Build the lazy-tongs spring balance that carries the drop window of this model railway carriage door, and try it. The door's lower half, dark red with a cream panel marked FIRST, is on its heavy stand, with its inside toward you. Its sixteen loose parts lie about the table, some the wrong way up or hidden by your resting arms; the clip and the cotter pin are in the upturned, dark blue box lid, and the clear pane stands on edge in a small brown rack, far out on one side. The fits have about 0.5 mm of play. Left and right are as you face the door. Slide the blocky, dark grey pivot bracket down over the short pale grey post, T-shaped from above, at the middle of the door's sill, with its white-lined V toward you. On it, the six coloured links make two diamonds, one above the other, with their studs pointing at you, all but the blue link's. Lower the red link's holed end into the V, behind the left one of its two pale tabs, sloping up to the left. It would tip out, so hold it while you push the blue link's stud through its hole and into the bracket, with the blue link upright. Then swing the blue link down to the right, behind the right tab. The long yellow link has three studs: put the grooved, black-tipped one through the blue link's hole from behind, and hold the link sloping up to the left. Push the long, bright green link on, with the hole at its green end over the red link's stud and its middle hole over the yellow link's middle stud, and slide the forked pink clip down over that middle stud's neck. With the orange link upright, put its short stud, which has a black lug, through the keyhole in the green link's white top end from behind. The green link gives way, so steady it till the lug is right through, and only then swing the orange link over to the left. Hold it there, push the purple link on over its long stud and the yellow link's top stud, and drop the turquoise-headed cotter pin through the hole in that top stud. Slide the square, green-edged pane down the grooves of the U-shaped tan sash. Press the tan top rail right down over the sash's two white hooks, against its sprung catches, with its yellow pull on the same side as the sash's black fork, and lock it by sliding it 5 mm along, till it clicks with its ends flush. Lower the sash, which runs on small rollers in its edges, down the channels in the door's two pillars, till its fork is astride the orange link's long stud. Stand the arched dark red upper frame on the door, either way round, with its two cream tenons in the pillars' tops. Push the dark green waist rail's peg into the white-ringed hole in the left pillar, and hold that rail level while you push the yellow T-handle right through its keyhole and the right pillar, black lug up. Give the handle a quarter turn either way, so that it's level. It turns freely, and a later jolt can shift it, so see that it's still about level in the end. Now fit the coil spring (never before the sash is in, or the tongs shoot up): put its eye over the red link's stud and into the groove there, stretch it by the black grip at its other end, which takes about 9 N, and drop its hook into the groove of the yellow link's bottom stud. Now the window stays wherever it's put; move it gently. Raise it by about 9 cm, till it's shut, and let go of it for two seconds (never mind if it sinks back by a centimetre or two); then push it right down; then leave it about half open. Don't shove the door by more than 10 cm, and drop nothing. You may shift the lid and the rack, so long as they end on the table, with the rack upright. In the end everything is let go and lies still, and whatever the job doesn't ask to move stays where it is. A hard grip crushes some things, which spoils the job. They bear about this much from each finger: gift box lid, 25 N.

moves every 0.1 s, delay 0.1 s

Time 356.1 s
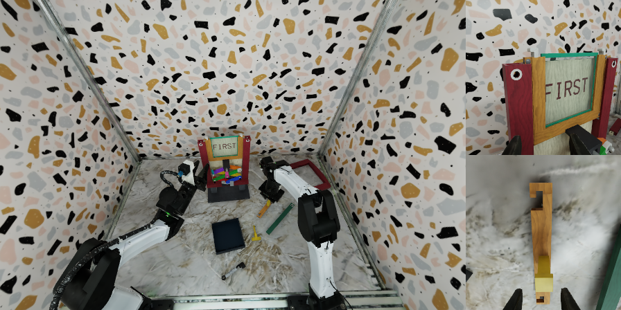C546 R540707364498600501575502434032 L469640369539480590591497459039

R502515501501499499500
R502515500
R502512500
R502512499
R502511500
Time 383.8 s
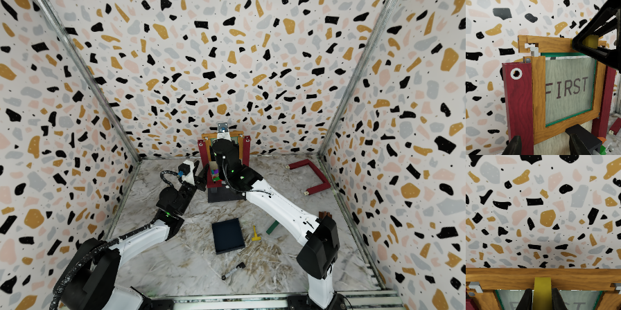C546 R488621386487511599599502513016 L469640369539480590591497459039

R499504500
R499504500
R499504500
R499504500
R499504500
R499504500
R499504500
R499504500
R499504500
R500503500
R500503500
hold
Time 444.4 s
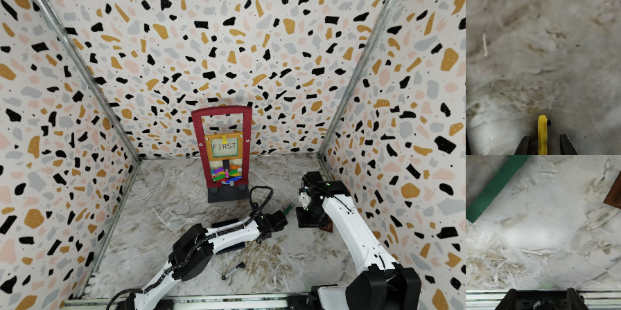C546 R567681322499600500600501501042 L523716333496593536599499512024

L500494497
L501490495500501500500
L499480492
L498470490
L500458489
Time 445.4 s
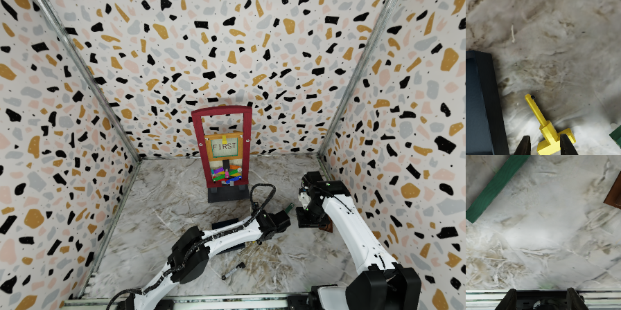C546 R567681322499600500600501501042 L521707328491594533599506511024

L508472500504500493500
L509473501504500493500
L510473502504500492500
L511473502504500492500
L511474502504500492500
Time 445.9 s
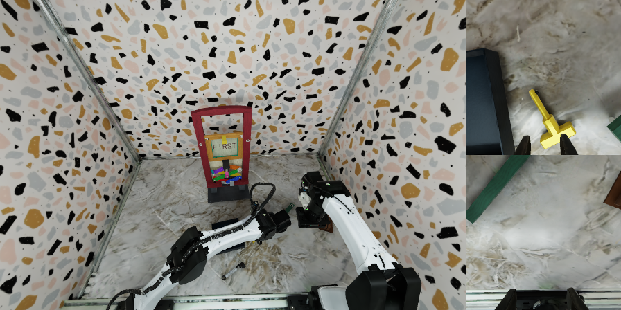C546 R567681322499600500600501501042 L520705328490594533599506511024

L510480502504500493500
L506490502502500496500
L502500502
L501505502
L500505502
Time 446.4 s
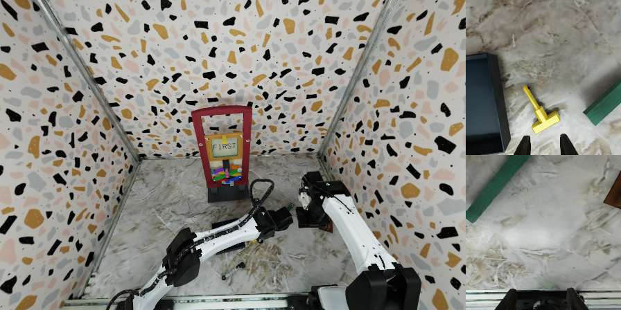C546 R567681322499600500600501501042 L522698328497593536599499511024

L500505502
L500505502
L499505501
L499505501
L500505500
L499505500
L499505500
L499505500
L500505499
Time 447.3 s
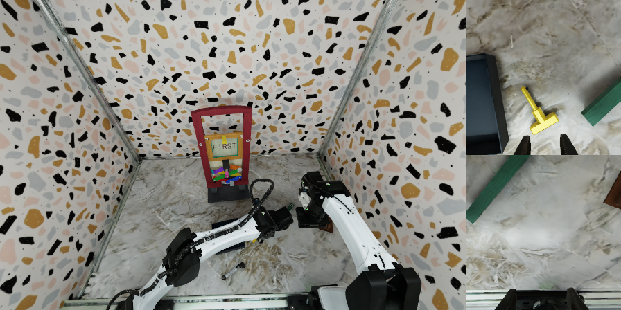C546 R567681322499600500600501501042 L523698328497593536599499511024

L500504499
hold
hold
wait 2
L497504499494495498500
L495508498487489495500
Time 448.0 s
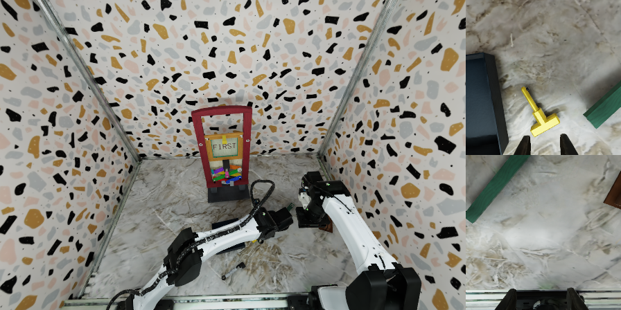C546 R567681322499600500600501501042 L523699328496593536599500511024

L494515498477480491500
L490520499468472489500
L488523500464469488500
L487523498463469488500
L488518494469474490500
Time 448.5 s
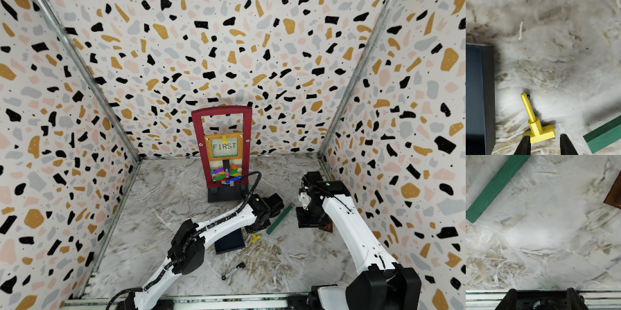C546 R567681322499600500600501501042 L520705333502599512592493539024

L491513492475480493500
L497505489482488495500
L500502488488493497500
L501500487491497498500
L500498489493498499500
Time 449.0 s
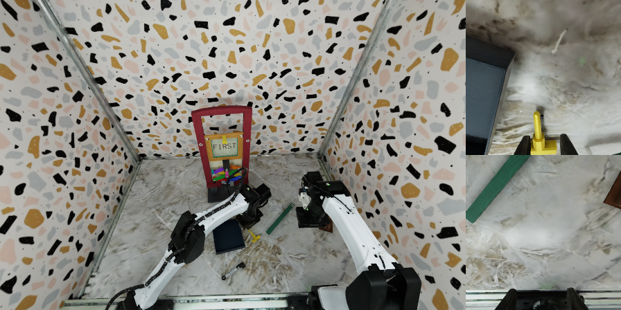C546 R567681322499600500600501501042 L516710336509599493581497558024

L499499490494499499500
L499499490494499500500
L499499492495499500500
L499499494497499500500
L500500497
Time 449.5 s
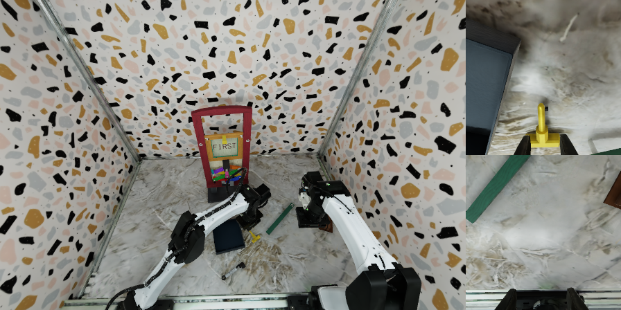C546 R567681322499600500600501501042 L517709334510599489581499559024

hold
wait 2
L500504498500501500500
L502508496
L503511496500502500500
L506511497
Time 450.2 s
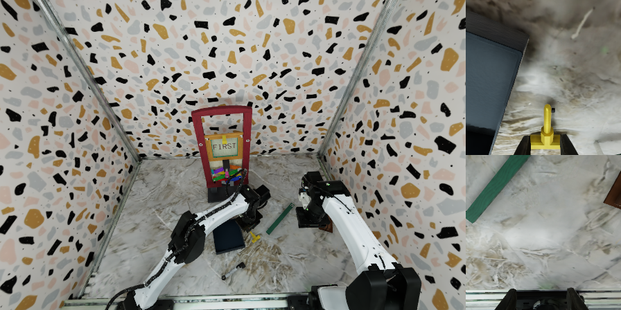C546 R567681322499600500600501501042 L516711332509599486580501560024

L508510498502502498500
L506509498502502498500
L506508500502502498500
L506507501502501498500
L506505501502501498500
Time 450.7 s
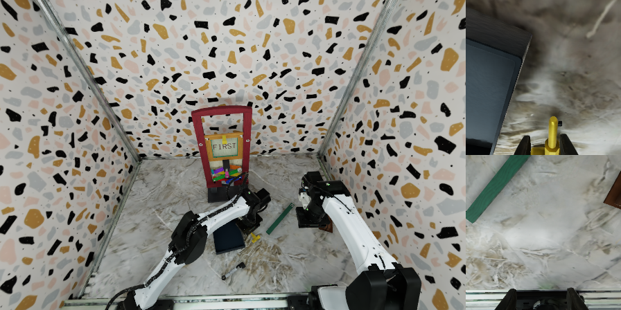C546 R567681322499600500600501501042 L516715331508599486581502559024

L505506500
L505507500
L505505500
L505504500
L504504500
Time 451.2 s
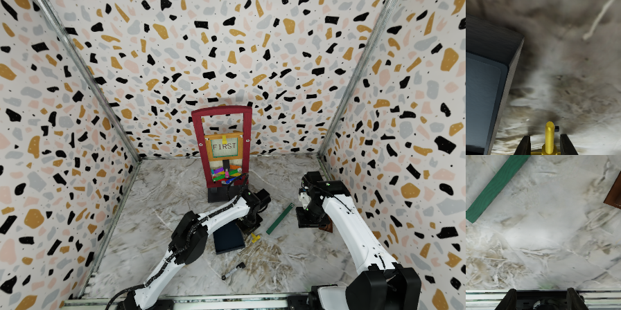C546 R567681322499600500600501501042 L517716331509599486581501559024

L504503500
L503503500
L503503500
L503503499
L502502500
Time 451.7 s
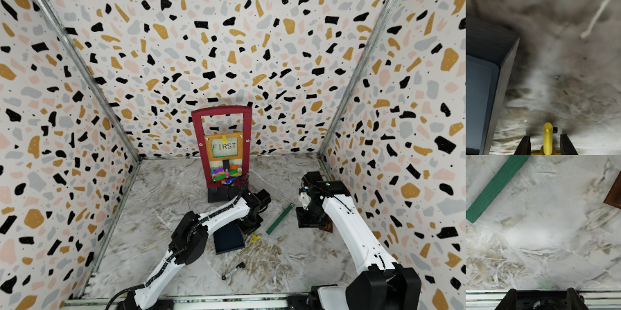C546 R567681322499600500600501501042 L517716331509599487581500559024

hold
hold
hold
hold
hold
L499500500500500500475
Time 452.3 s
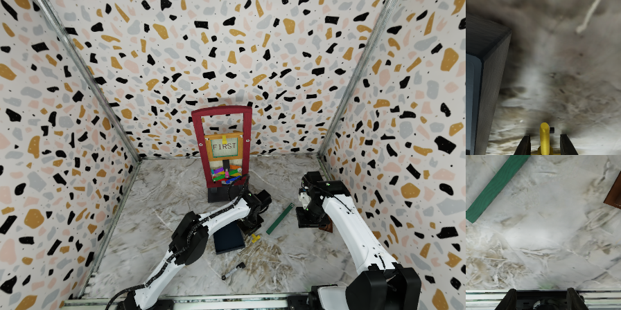C546 R567681322499600500600501501042 L518716331510599487581500558024

L499500500500500500475
L500500500500500500491
L500500500500501500495
L500500500500500500495
L500500500500500500495
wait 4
L499495500
L498490499
R489494502503500505500 L494477499
R478489504505499510500 L490465499500499499495
R461476511511500518500 L482446502502496495495
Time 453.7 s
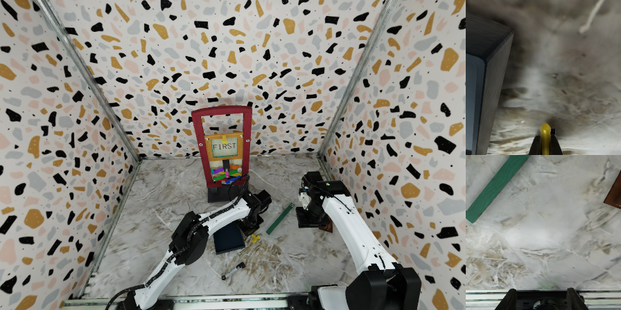C546 R566681322498600500600502501042 L517717331509599486581501558006

R445463518517500526500 L479427506504494490495
R434449525523500531488 L473411516508490484495
R429443527525500534488 L471406524510487479495
R427441528526500535493 L468411526509485478495
R427440529526500536500 L469416526509484477495
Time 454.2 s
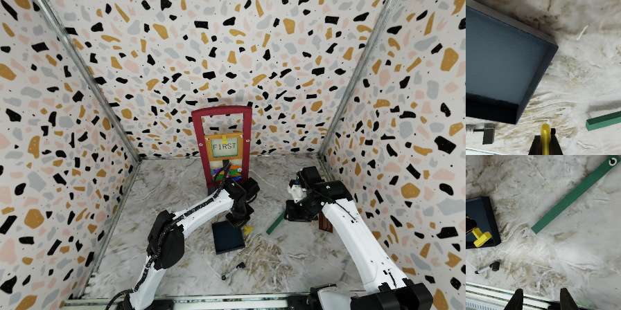C546 R547670328471594518596528505031 L507694333521598493575489565006

R427436530527500537500 L472418526509484476495
R427432531528499537500 L472418525509484475495
R428431528527498538500 L473416525510484474495
R428431526527497538500 L472415525511484474495
R432433522525497537500 L473417523511485475495
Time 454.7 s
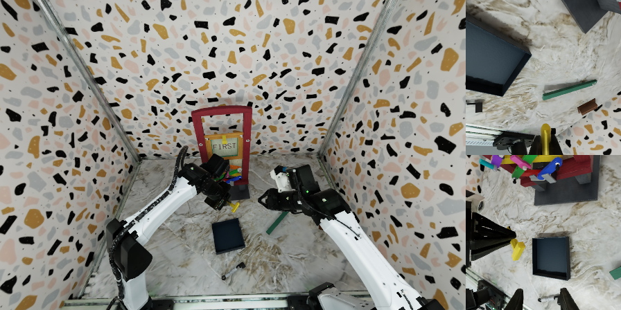C546 R521652336439568541578560518031 L492666344544589510553465577006

R436433519525497535500 L474417523511486476495
R450444514520497528500 L480426519511489479495
R462456511516498522500 L485434515511491482495
R478468509511499515500 L493451506509495487495
R487479507508500509500 L499462502508498490495
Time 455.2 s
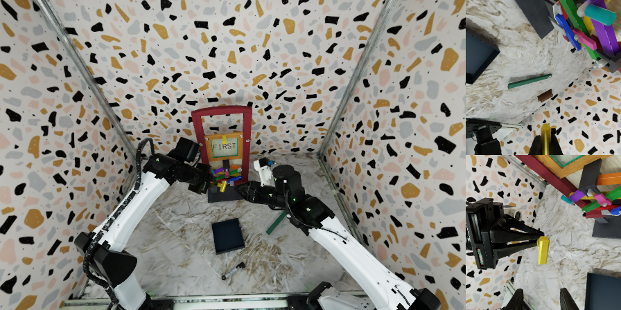C546 R501639340421538548556576533031 L481647352557578525531451582006

R493483505506500506500 L501469501507500492495
R495485503506500505500 L500470501508500493495
R496487502506500504500 L500470501508500493495
R496488502505499504500 L500471501508499494495
R497490501505499503500 L499473502507499494495
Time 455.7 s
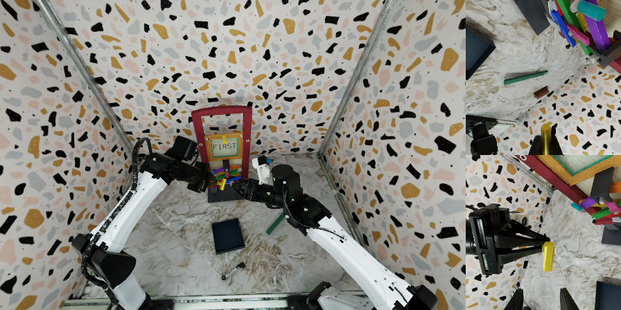C546 R499636341419533549553577535031 L481645352560576526529450581006

R498492501503499502500 L500480501506500496495
R499496500 L500490502503500498495
R499498499
L501504501
L501505501
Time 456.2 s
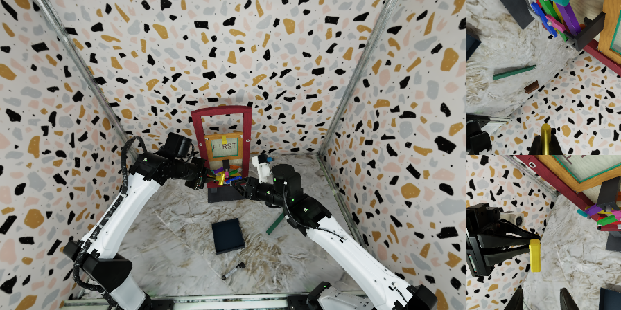C546 R499634342418530550551577538031 L481638352563571531526443578006

L501505501
L501505501
L500505501
L501505501
L501505501
L500505501
L500504501
L500504501
L500504501
L500502500
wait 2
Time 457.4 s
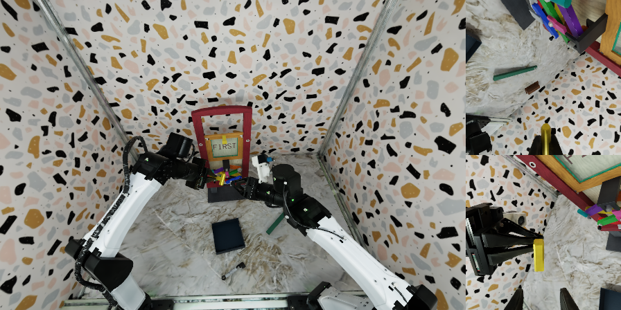C546 R499634342418530550551577538031 L481638353563571530526444578006

hold
R496501502
R492501504501500501500
R484502509
R480501514502500502500
R484498514502501503500
R487494514503502503500
R489490513503502504500
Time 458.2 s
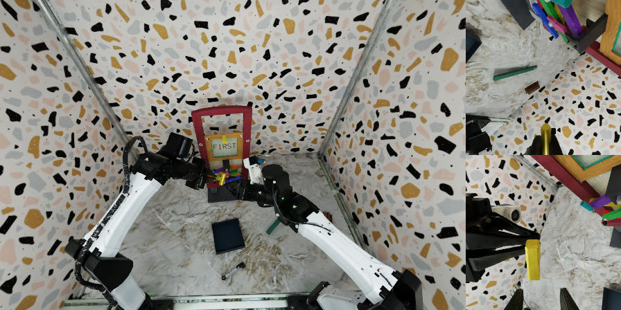C546 R493639343417532546551578537031 L481638353563571530526444578006

R488489513504502504500
R490492512503502503500
R491493511503502503500
R492492510503502503500
R492492510503502503500
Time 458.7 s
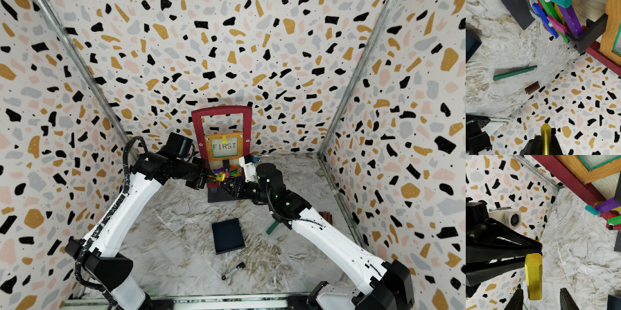C546 R489640345417532546551578538031 L481638353563571530526444578006

R494491509503502503500
R495491509502502503500
R495491509502502503500
R496491508502502503500
R497492507503502503500
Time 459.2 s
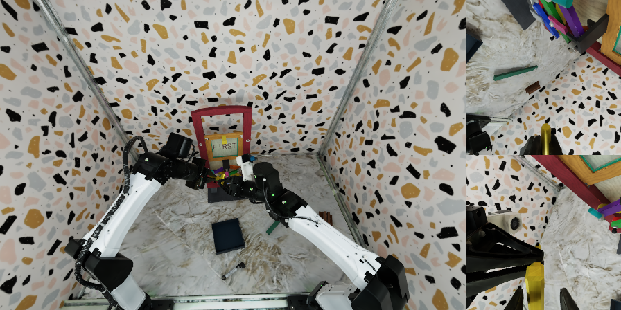C546 R487640347417531546550578538031 L481639352563572530526444579006

R499491506503502503500
R499491506503502502500
R499493505502502502500
R499493505502502502500
R499493505502502502474
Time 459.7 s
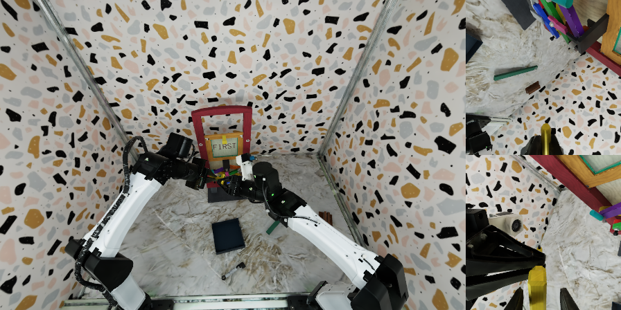C546 R486639347417530547550578538031 L481639352563572530526444579006

R499495504501501502474
R500496502501501501488
R500497502500501501494
R500497502500501501494
R500497502501501501494
R501498501
R501498501
R501498501
R501498501
R501498501
R501498501
R501498501
R501498501
R501498501
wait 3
L500501499500500500514
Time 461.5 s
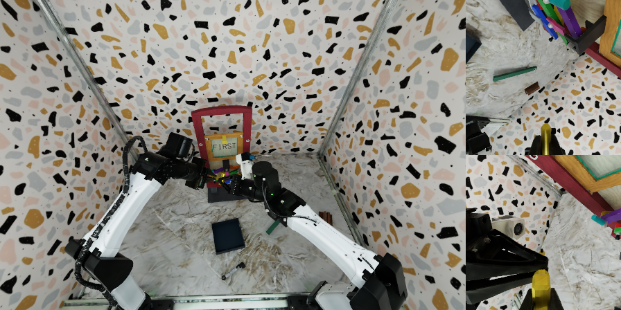C546 R486638348417529548549578538012 L481638353563571531526443578006

L500501499499500500514
L500501499499500500511
R499503497
R499503496 L500501498
R499503496
R500503497 L496498496
R500503497 L493496494
R500503497 L487489490499501501500
R500503497 L481481486501502501500
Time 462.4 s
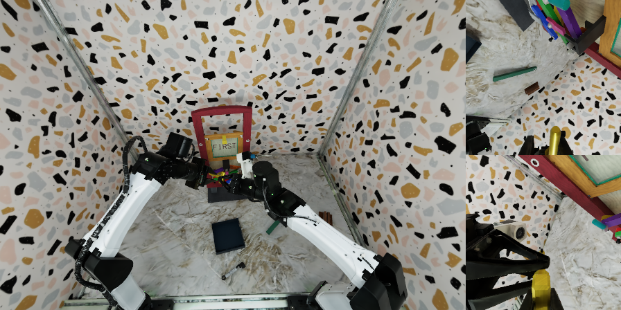C546 R486637349417527549548579539012 L481638353563572531526444579018

R501503499 L475485479505507504500
R501503499 L474493472510512506500
R501503499 L478513460516518511500
R501503499 L484529454520523514500
R501503499 L493540455524526517500
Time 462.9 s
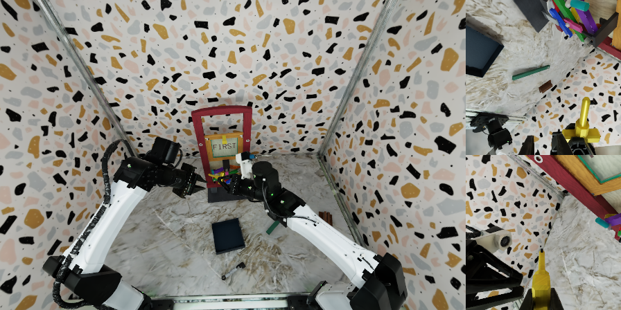C546 R485637348417527548548578540012 L472639341560575527537444574018

R501503499 L503541461528528518500
R501503499 L516542467530530518519
R501503499 L523543472531530518519
R501504500 L534541479531530517510
R501504501499500498490 L542540484531530516500
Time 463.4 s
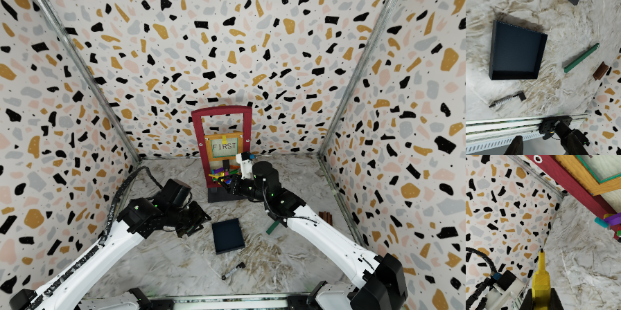C546 R486637348417527548548578539012 L476660317551583521574445539037

R511498503503505494490 L552536493531531515500
R521493505508510489490 L558536498530531515500
R539475508517519482490 L564537509528531515500
R552459509525524478490 L566537513527531515500
R562448510530528475490 L569530523526531514500
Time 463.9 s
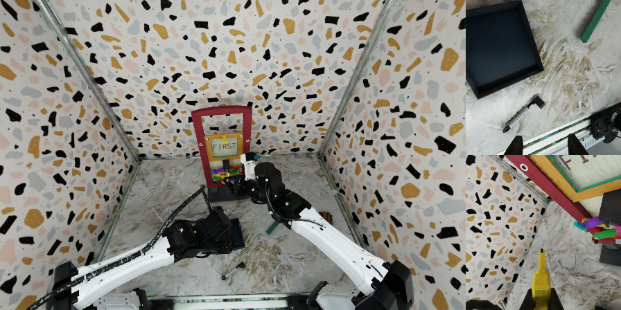C546 R493636349426533559562568539012 L496679306541589521591461488037

R566446509532530473490 L574519530526532511500
R565453508532531471490 L574511541525530509500
R564460509532532471490 L570511546524529509500
R562468508530531472490 L563511549522526510500
R561474508529530474490 L558511549520524510500
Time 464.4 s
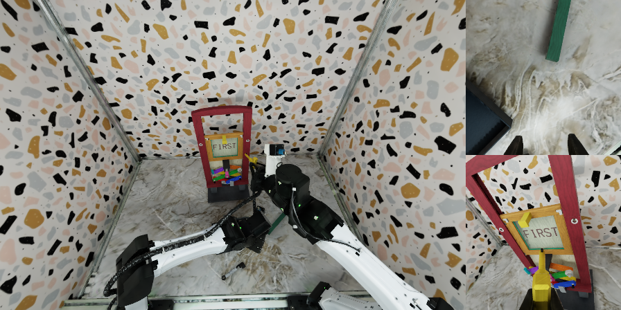C546 R517617351461519590590529533012 L523691316535590526584483448037

R547483507523524480490 L544508542516518508500
R535487507517518486490 L531507535512513507500
R521488506512511493490 L512505524508508506500
R511488504508507498490 L503503517506504505500
R505489503506503500490 L498504510505502504500
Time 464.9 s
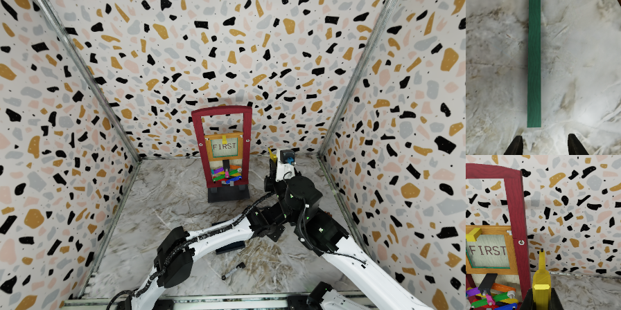C546 R531615352485505599599501515012 L540693327536588531573495431037

R502491502504502501490 L499504508504501503500
R501494502503501502490 L500504509504500502500
R500495502502501502490 L501504508504500501500
R500497502 L501503508503500501500
R500498502 L502501506
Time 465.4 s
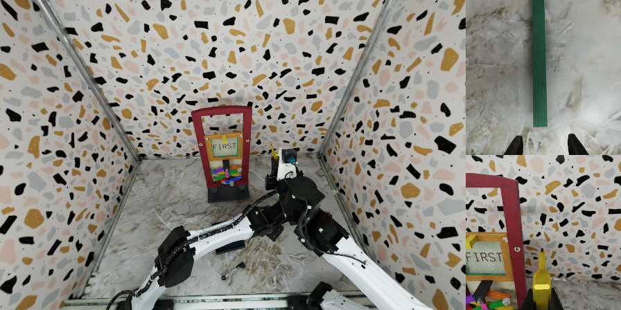C546 R532613352488501599599500512012 L539694328533589532572499430037

R499500502 L503500505
R499501502 L502499503
R499502502 L502498502
R499502502 L502498501
L501499501
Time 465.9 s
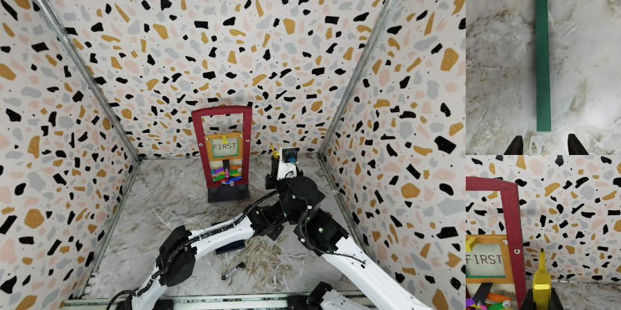C546 R532612352488500599599501512012 L539695329533588534572500430037

L501499500
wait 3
L502504501
L504509503500500499500
L506521507
L507529509
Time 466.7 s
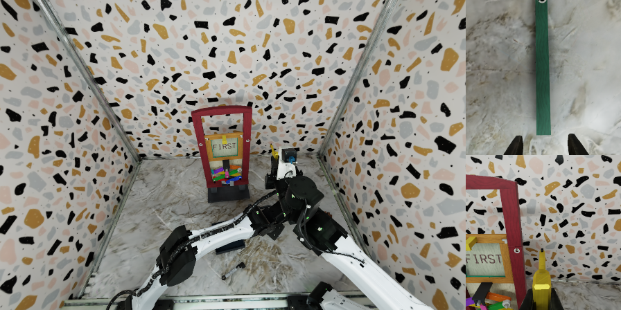C546 R532613353488500599599501512012 L540695330534588534572500430037

L505528507
L504527505
L503524502
L503522502
L501522501
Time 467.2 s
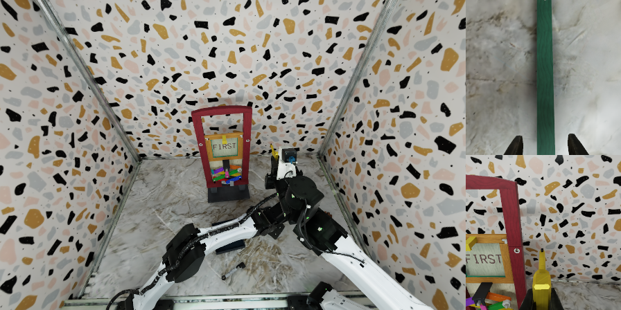C546 R532613353488500599599501512012 L542703334534587535572500431037

L500521500
L499520499498500502500
L499519498497501502500
L499519498497501502500
L499515498
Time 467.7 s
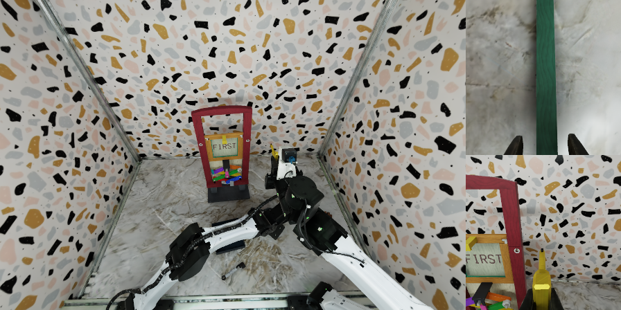C546 R532613353488500599599501512012 L543708335534587535572500431037

L500511499
L501510498
L501509498
L501508497
L500507497
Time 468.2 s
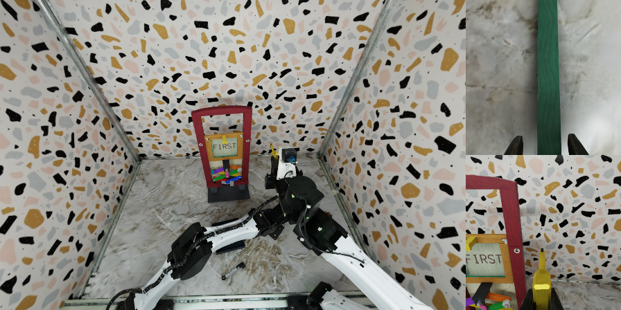C546 R532612353488500599599501512012 L543711336533588535573500431037

L500505497
L500505497
L500505497
L500504497499501500471
L500504497499500501471
L499503498499500501486
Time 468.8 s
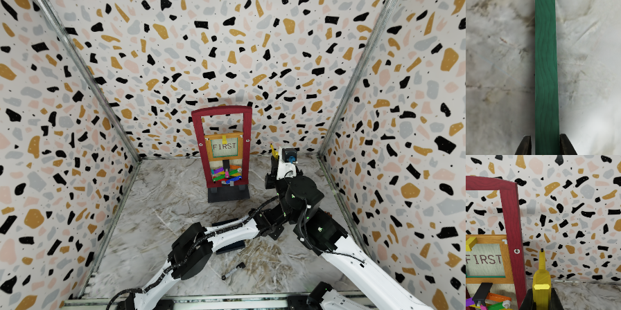C546 R532612353488500599599501512012 L544711335534588534572499431020

L499503498500500501492
L499503498500500501492
L499503498500500501491
L499503498
L499503498
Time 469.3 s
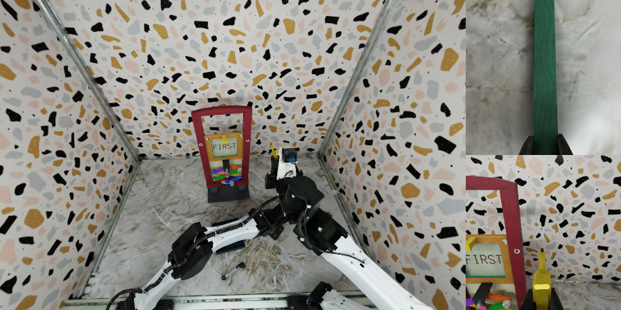C546 R532612353488500599599501512012 L544711335534588534572499431018

L499503498
L498503499
L498503500
L498503500
L498503499
L498503499
L498503500
L498503500500500501514
L498503500500500501512
L498503500500500501508
L501496501
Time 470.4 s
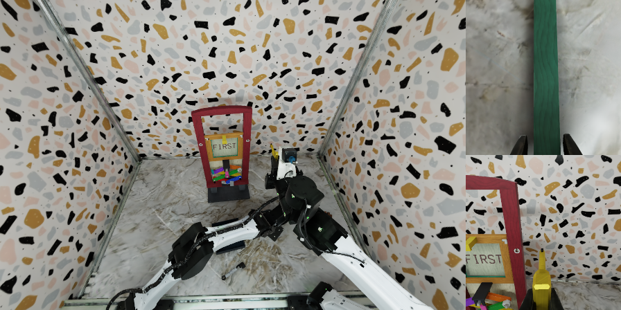C546 R532612353488500599599501512012 L543714335532589533572500431029

L503491502
L503490502
L504491503
L505492503
L505493503
L506495504
L505497503
L504498502
